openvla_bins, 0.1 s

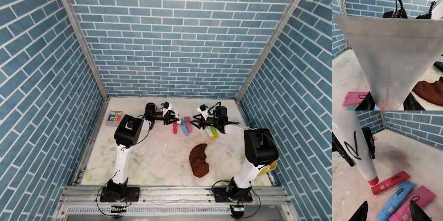R 180 62 941, -85 -8 52, 48 -51 71, 57. L 73 44 923, 100 5 -1, -4 68 -73, 37. Camera 893, 3 -64 -77

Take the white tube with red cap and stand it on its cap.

126 128 129 122 136 130 158 119 130 127 128 125 126 82
